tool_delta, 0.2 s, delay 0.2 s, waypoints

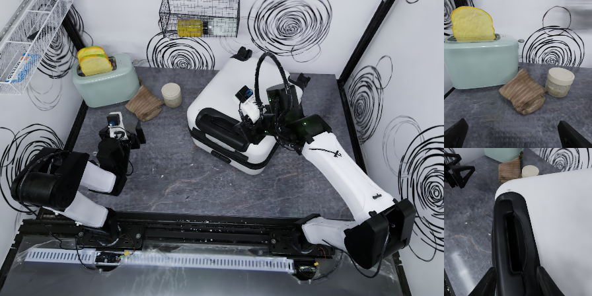R 68 631 459, -59 64 50, 65 0 76, 44. L -326 752 539, -9 11 99, 100 -1 9, 92. Camera 894, 1 86 51, 100 -2 0

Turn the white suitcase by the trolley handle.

R504483521501493499499
